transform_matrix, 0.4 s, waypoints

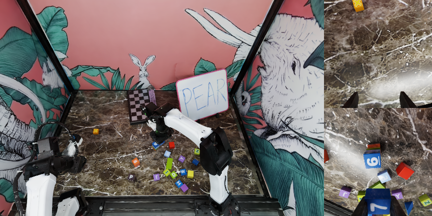R 284 -50 128, 3 3 -100, 62 -78 0, 28. L 170 321 148, 47 -10 -88, -21 -98 -1, 54. Camera -136 -36 910, 63 -2 -78, -1 -100 2
right matrix: 0.783 0.621 0.035 0.284 0.620 -0.784 0.032 -0.050 0.048 -0.004 -0.999 0.128; gripper: 0.028
left matrix: 0.858 -0.209 0.469 0.170 -0.186 -0.978 -0.096 0.321 0.479 -0.005 -0.878 0.148; gripper: 0.054

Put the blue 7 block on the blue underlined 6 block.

right matrix: 0.741 0.671 -0.007 0.302 0.671 -0.741 -0.008 -0.024 -0.010 0.001 -1.000 0.114; gripper: 0.018
left matrix: 0.858 -0.211 0.469 0.170 -0.188 -0.978 -0.096 0.321 0.479 -0.006 -0.878 0.148
